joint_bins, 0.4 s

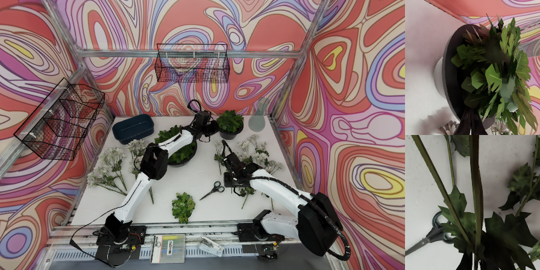R joints 34 68 40 -44 8 33, 211 -193 67, 32 5 -95, -1 -100 -6, 4. L joints -38 152 134 -12 15 -53, 540 -159 101, 51 -71 -48, -14 -62 77, 3. Camera -145 -34 857, 64 -2 -77, -2 -100 1

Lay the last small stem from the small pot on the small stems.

128 131 119 141 128 127 7 128 128 128 128 128 128 11
